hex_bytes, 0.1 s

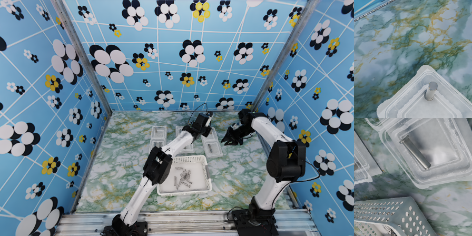R 284 738 462, -53 85 0, 77 48 -42, 24. L 197 756 589, 49 60 63, 79 1 -62, 11. Camera 878, 1 75 66, 100 -1 0

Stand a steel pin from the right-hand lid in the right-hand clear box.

800800800800800800BE87B380684E8007E5800FFF
